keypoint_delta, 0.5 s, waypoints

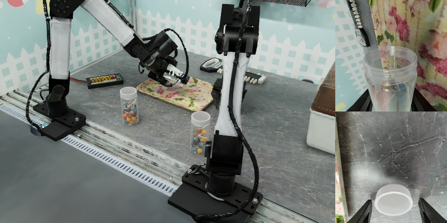R 210 609 960, 0 100 -3, 93 -1 -37, 68. L 8 557 1106, 38 65 66, -47 75 -47, 52. Camera 629, 0 55 84, 100 0 0

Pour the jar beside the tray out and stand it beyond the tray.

R480432463492500515506502498 L521502491459475538467501513
